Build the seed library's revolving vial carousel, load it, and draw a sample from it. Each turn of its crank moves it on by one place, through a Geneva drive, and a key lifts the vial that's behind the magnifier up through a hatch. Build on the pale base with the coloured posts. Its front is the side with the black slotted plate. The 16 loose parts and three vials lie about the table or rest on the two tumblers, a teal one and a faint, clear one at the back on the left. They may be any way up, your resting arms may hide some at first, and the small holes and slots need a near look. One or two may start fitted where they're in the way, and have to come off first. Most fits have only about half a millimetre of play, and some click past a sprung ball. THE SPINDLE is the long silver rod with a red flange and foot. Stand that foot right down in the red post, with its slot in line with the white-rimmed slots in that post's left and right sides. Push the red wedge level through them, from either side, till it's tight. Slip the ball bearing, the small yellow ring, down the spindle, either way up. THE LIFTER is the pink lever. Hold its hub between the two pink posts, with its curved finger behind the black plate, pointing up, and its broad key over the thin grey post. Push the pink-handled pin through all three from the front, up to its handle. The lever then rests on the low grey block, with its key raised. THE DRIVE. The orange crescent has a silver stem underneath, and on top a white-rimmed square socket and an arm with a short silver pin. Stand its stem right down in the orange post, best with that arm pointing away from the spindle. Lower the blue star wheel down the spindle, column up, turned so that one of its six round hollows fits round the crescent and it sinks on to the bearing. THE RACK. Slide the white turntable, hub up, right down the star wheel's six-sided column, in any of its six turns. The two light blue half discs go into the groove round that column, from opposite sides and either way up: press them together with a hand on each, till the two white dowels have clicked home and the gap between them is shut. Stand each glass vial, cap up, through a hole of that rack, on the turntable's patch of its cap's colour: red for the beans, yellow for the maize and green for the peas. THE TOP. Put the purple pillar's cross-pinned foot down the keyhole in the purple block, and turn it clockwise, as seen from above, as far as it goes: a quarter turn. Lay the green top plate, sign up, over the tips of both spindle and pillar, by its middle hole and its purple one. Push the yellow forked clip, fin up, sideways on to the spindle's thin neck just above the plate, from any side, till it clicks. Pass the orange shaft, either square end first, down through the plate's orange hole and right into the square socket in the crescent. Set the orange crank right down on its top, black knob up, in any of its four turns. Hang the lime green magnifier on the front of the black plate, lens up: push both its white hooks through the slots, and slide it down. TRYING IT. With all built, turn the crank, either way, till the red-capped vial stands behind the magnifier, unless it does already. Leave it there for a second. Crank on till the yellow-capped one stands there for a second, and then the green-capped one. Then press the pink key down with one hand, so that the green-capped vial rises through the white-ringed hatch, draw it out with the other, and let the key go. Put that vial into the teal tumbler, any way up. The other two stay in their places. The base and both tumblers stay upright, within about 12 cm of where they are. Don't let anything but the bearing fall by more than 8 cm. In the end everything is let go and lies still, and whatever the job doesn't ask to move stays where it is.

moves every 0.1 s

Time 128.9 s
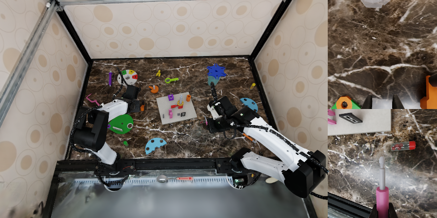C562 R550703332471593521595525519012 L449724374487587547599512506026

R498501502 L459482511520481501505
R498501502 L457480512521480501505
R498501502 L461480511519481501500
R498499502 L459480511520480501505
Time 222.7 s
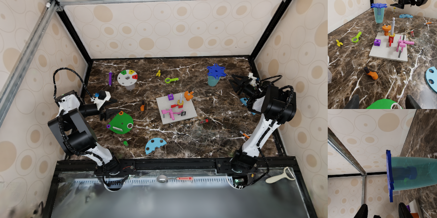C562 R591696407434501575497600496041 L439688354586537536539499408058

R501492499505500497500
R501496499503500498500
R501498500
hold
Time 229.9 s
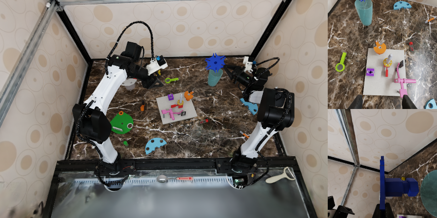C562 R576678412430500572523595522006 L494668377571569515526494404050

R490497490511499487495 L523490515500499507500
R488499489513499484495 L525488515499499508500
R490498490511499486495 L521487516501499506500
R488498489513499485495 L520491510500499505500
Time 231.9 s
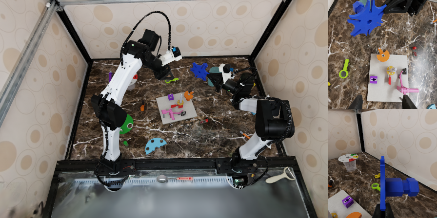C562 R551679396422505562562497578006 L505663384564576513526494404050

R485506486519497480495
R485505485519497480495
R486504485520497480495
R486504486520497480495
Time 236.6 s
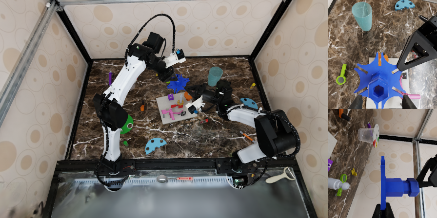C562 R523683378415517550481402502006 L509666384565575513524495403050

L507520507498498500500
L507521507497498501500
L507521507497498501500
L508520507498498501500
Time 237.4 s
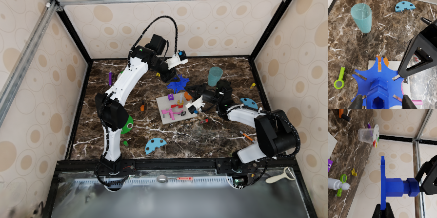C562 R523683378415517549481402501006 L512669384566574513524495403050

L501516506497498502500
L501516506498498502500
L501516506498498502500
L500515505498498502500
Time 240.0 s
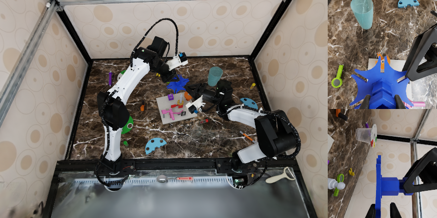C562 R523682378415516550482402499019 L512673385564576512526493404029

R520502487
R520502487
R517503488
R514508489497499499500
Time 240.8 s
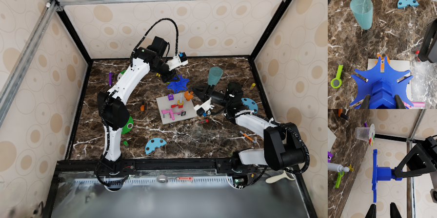C562 R532678373414514550482402497019 L513673385564576512526493404029

R510511492495500499500
R507513493495500499500
R505514495495500499500
R503514497495500499500
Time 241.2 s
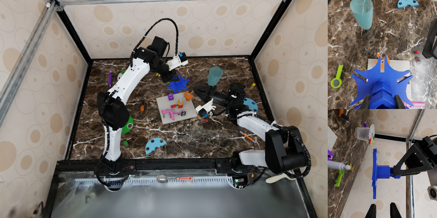C562 R533677372414514550482402497019 L513673385564576512526493404029

R503513497495500499500
R503512498495500499500
R503513498495500499500
R502511498496500499500
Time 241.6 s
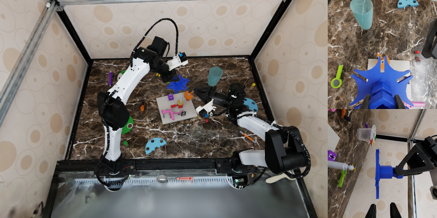C562 R534679371414515549482402499019 L513673385564576512526493404029

R501508499497500499500
R501505500
R501502501
R500501500
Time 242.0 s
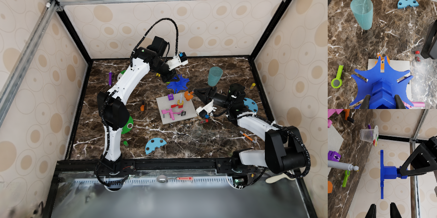C562 R534680371414516549481402501019 L513673385564576512526493404029

hold
hold
hold
R509499495 L507504490500501505490
R517497490 L513507482500502510490
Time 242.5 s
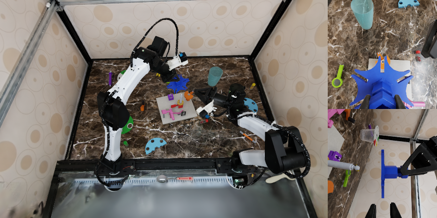C562 R536681371415517549481402501019 L513673385563577513526494404029

R518496489 L514508481500502511490
R513494488 L513511480499501511490
R508497489 L507517485498499512490
R508500491 L503519488497498512490
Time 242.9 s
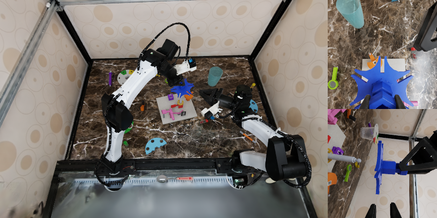C562 R541679368415516550481402500019 L519673378556582512522499402029

R507500492 L502517491497497510490
R505499493 L502515492497497508490
R502500494 L501514494497497506490
R501500495 L500515497497497504490
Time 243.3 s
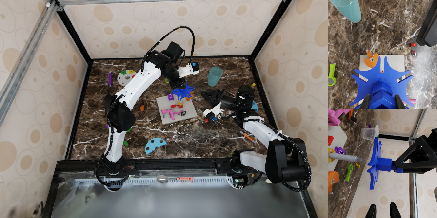C562 R542679367415516549481402501019 L520675376551585512522500402029

R501500497 L499517499497498503490
R501499498 L499520499497498503490
R501499498 L499519499497498502490
R500499498 L500514500498498502490
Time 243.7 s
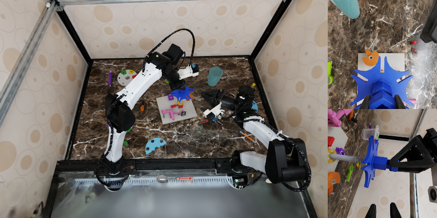C562 R542679367414517549481402501019 L519678376549586510523499403029

R500499498 L501509500
L501506500
L501506500
L501506499
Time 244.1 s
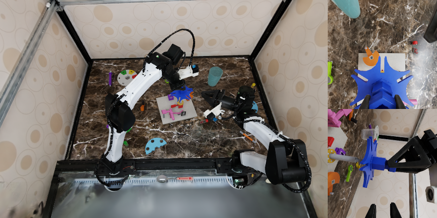C562 R542679366414516549482402500019 L519679376549586511523499403029

L500507499
L500506499
L500503499
hold
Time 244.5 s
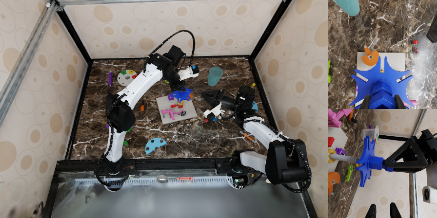C562 R542679366414516549481402501019 L520680376548587511524498403029

hold
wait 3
L499503500501500499490
L499505500
L499505500502500499490
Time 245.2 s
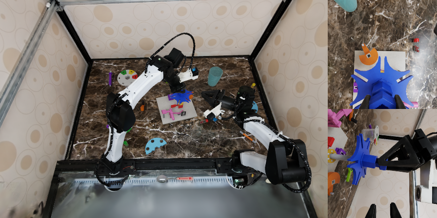C562 R542679366414516549481402501019 L519685375547588509524497403029

L500493502504500497490
L500488501504500497490
L499483501504500497490
L499482500504500497490
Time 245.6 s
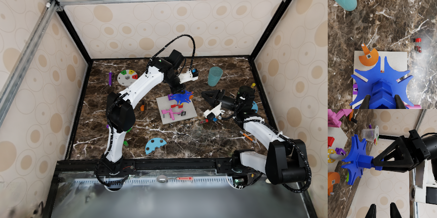C562 R542679366414516549481402501019 L520687376547588509524497403029

L499483499504500498490
L499484499504500498490
L499486499503500498490
L499492500
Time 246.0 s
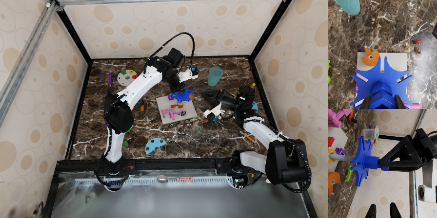C562 R542679366414516549481402501019 L519683376549586512525500403029

L500498500
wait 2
L500502500
L500503500
L501505501499501501490
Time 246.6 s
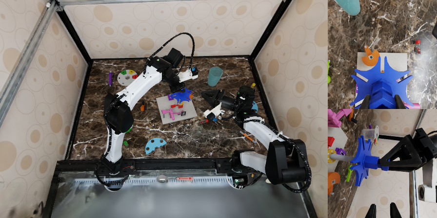C562 R542679366414516549481402501019 L519683376549586512525500403029

L501504501
L501506501498501501490
L500509501
L501512501
L501515501
L501516501
L501516501
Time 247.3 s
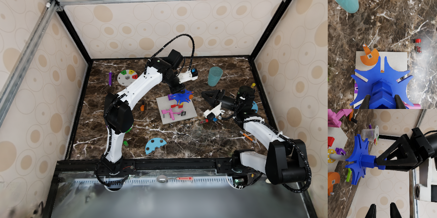C562 R542679366414516549481402501019 L519685375548587511525499403029

L501515502
L501515502
L501514502
L501513501
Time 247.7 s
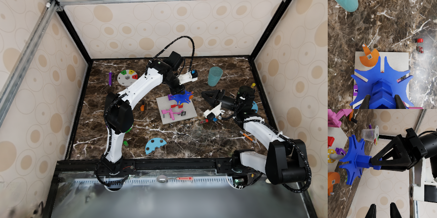C562 R542679366414516549481402501019 L520689376548587511525499403029

L500513500
L500512501
L500512501
L500511501
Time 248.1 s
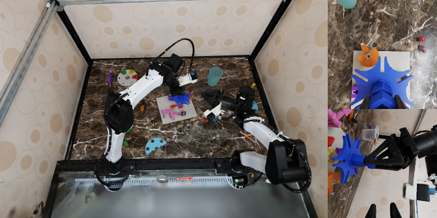C562 R542679366414516549481402501019 L520692376548587511525499403029

L500511501
L500511501
L500510500
L500510500
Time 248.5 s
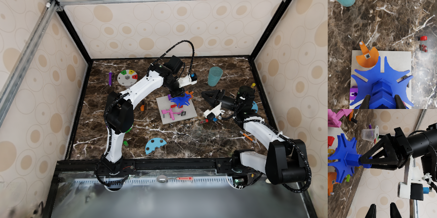C562 R542679366414516549481402501019 L520694376548587511525498403029

L500510500
L500509500
L500510500
L499510501
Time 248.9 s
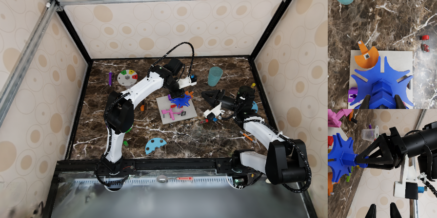C562 R542679366414516549482402501019 L520697376548587511524498403029

L500510500
L500510500
L500511500
L500510500
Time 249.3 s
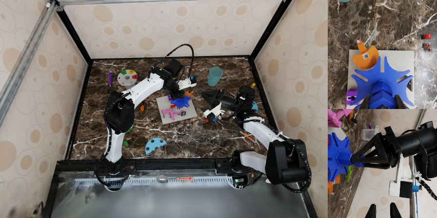C562 R542679366414516549482402501019 L520700376548587511524498403029

L500510500500500500490
L500511501
L500510501
L499510500
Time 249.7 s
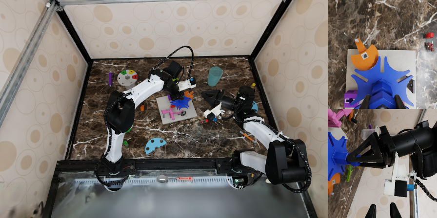C562 R542679366414516549482402501019 L520702376548587511524499403029

L499511500
L499510500
L499506500
L499504500
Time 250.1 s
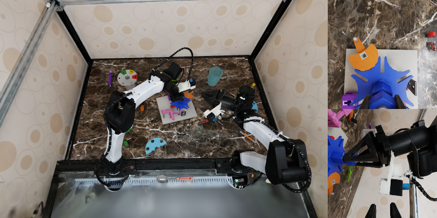C562 R542679366414516549482402501019 L520704376549587511524499403029

L499503500
L499503500
L499503500
L499503500
L499503500
L499503500
L499503500
L499503499
L499503499
L499503499
L499503499
L499502499
L500502499
L500502499
L500502499
L499502499
L499502499
L499502499
L499502499
L500502499
L500502499
L499502499
L499502500
L499502499500500500514
L500502499500500500513
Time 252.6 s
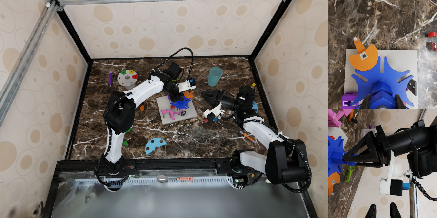C562 R542679366414516549482402501019 L519705375548587511524499403035

L500502499500500500512
L502496502
L502494504
L502494504
L502494503
L503495503
L503495503
L502495503
L502495503
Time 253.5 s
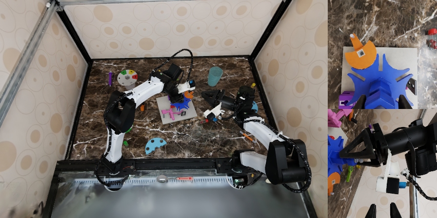C562 R542679366414516549482402501019 L519706375548587510524498403041

L502496502
L501497502
L501498501
hold
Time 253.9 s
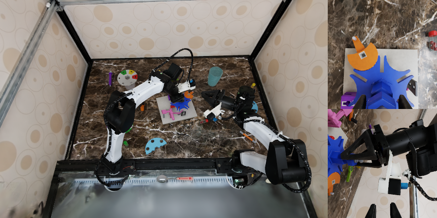C562 R542679366414516549482402501019 L520705376549587511524499403041

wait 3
L497492499501500499500
L494483498502500498500
L487470496501500499500
L480457493500501500500
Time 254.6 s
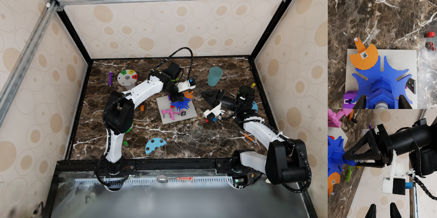C562 R542679366414516549482402501019 L519701376549586512524500403041

L474442496504502501500
L472433498509503501500
L465446500513504502500
L459462503516504503500
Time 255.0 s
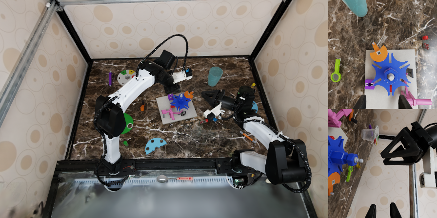C562 R542679366414516549482402501019 L512681378552583522522511403041

L464482503512503504500
L461499507513503505500
L462507512515504505500
L461508513515504504500
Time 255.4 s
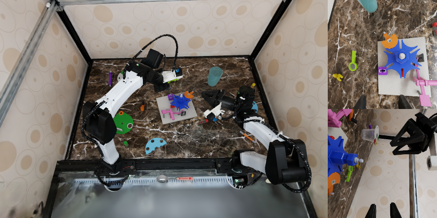C562 R542679366414516549482402501019 L500679380550581530519524405041

L461500518519505502500
L462495519522506501500
L465496517521506501500
L466496517521506500500
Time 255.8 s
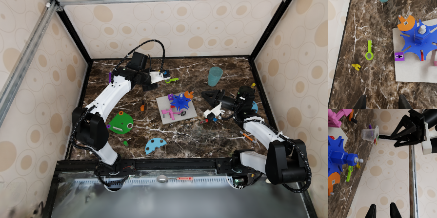C562 R542679366414516549482402501019 L486679385549576543516541410041

L467495518522507499500
L469496515520507499500
L468495516521508499500
L468493516522509499500
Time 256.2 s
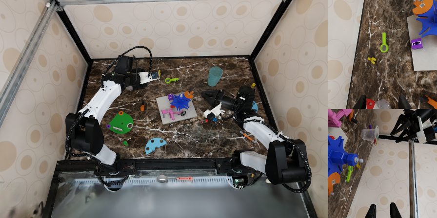C562 R542679366414516549482402501019 L473680391550567555513557419041

L471495514520508500500
L470494514521508500500
L470493514522509500500
L471494512521509499500
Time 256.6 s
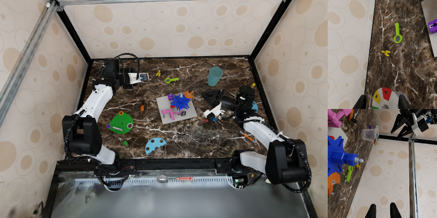C562 R542679366414516549482402501019 L461680396551557564509570429041

L469493513522509499496
L470493513523510500500
L473494512521509500500
L472498512520509500500
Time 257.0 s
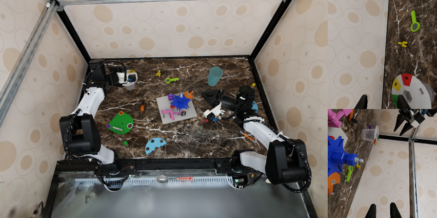C562 R542679366414516549482402501019 L448676401554543573506584446038

L471503513519510500500
L472507511517509500500
L470508511518509500500
L471506510519510500500
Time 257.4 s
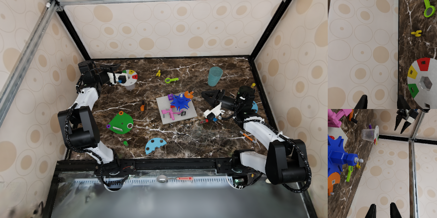C562 R542679366414516549482402501019 L438676406556532576503591460038

L474506509518509499500
L473512509519509500500
L474516508521510500500
L482516504517508500500
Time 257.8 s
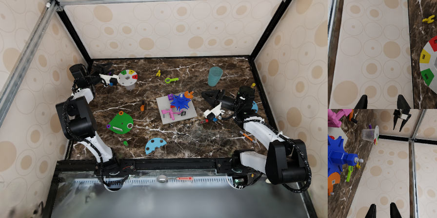C562 R542679366414516549482402501019 L425679412560516578501598480038

L487525501513507500500
L492530499511506499500
L491537500508505499500
L492536498504503498500
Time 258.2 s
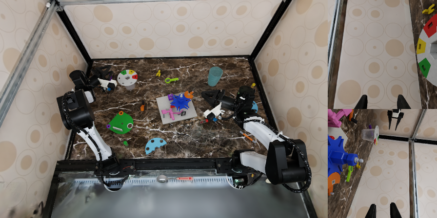C562 R542679366414516549482402501019 L421687415564507577498600492038

L495531496503503498500
L498526495503503498500
L499528495501502497500
L498530495499501497500
